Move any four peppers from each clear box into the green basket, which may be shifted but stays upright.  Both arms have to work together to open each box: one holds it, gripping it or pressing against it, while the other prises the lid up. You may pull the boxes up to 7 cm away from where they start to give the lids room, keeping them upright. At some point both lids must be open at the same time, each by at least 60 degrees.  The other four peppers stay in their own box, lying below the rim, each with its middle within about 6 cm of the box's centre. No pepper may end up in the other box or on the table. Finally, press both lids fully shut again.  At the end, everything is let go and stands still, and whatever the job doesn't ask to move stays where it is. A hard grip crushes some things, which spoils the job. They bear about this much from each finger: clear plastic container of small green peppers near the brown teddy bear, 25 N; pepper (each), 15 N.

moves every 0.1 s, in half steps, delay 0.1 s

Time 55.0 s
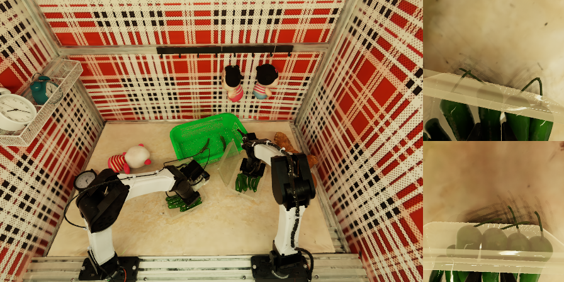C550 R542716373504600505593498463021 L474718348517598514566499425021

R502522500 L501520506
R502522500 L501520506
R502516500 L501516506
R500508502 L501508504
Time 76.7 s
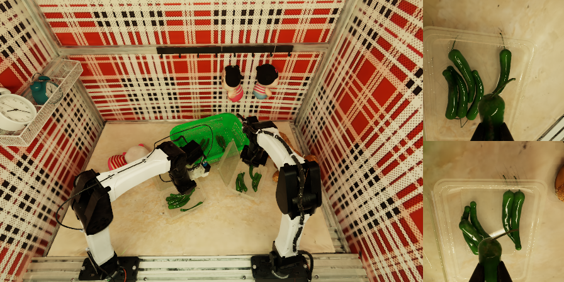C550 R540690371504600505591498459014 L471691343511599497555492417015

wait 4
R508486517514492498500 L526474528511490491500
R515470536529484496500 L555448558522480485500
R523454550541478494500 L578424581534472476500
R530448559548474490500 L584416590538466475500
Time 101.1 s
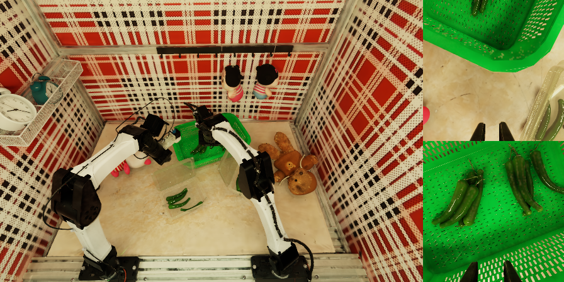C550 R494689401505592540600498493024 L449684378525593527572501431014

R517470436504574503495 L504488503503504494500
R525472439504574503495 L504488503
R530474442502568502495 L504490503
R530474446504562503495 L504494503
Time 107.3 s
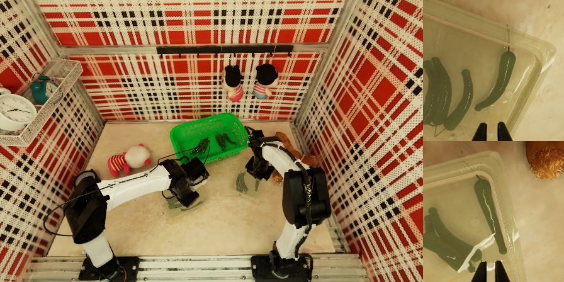C550 R546700362507600504578497438011 L471701337509599508571499430013

R500522502 L486526486495500509500
R500522502 L486526486495500509500
R500522502 L486524486495500509500
R500522502 L486524486495498509500
R500522502 L486524486495500509500
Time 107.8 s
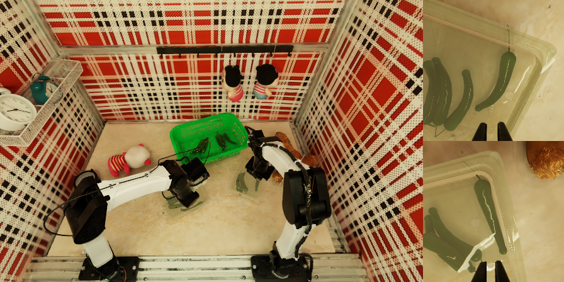C550 R546700362507600504578497438011 L471701337508599509571500430013

R500522502 L486524486493500509500
R500522502 L486524486493500509500
R500522502 L486524486493500507500
R498484502 L482486485493500509500
R494446501 L480450487493500509500
R488426502504486503510 L465416493505500497513
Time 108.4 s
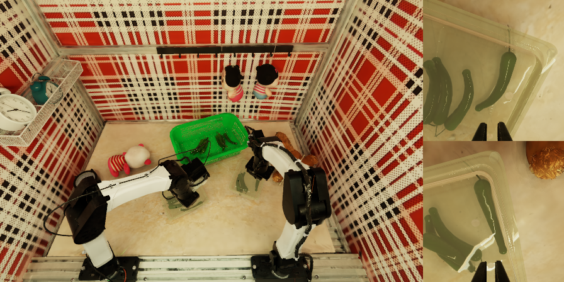C550 R546699363507600504578497438011 L471700337507599508571501430013

R480414501508472503510 L452392499516500484513
R473418490510460501516 L431380501528500474523
R467414487512452500511 L420374507533500468516
R469426492512456500516 L443418504523502479508
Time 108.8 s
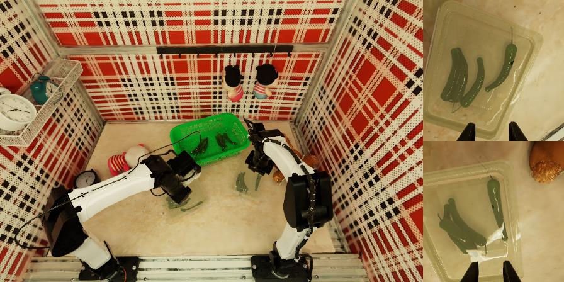C550 R543688363506599509586500450030 L463683337518596520573500431040

R478440497510466499511 L471462502511504491500
R486458496506474499506 L492498499502506500500
R490466499506480499500 L496510497497506504500
R488464498508482501500 L498506498
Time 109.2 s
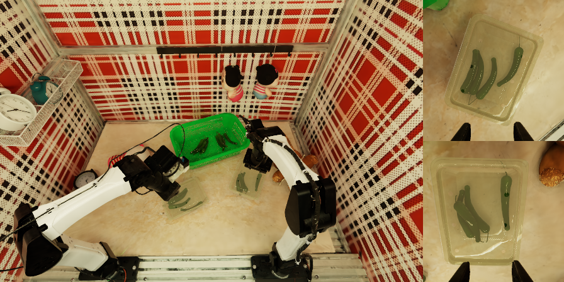C550 R541683362505599512593499462040 L459677338522594525573501431040

R488462500510484501500 L498504498
R488458502510484501500
R487462504510486501500
R491470505508490503500
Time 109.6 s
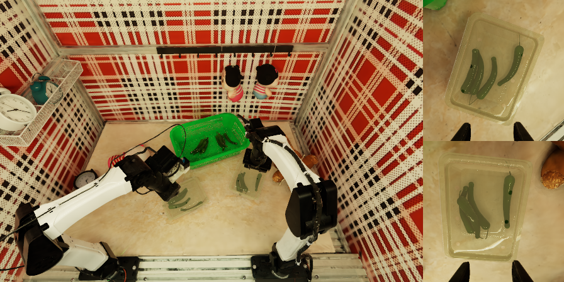C550 R540680362505599514595500469040 L459678338522594525571502430040

R494476501508494503500
R496476501506496503500
R495478503508496503500
R495478503506496503500
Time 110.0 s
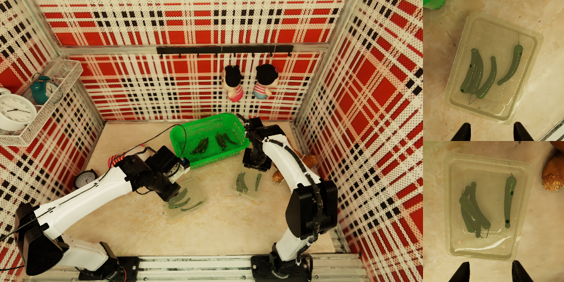C550 R540680362505599514595500470040 L459678338522595524571501430040

R495480503506498503500
R495486503
R496494499
R496500499
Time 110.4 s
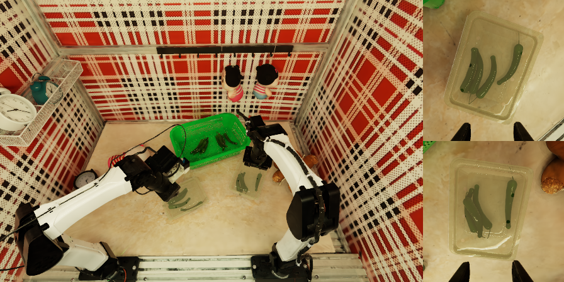C550 R540677363504598517596501471040 L459678338522595524571501430040

R496502499
R496502499
hold
hold
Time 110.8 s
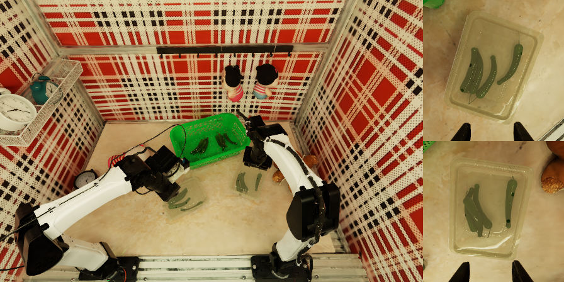C550 R539677362504598517596501471040 L459678338522595524571501430040

hold
hold
hold
hold
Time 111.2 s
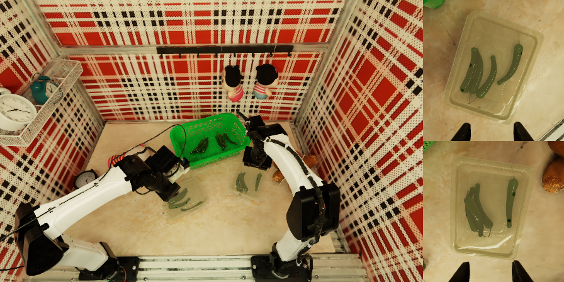C550 R539677362504599517596501471040 L459678338522595524571501430040

hold
hold
hold
hold
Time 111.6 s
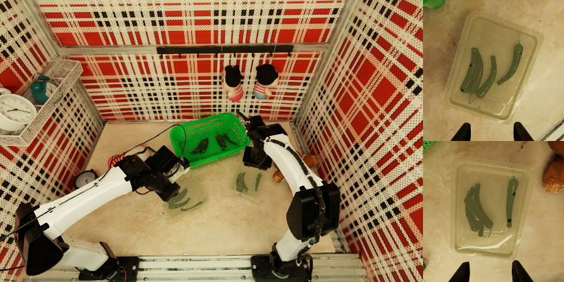C550 R539677362504599517596501471040 L459678338522595524571501430040

done
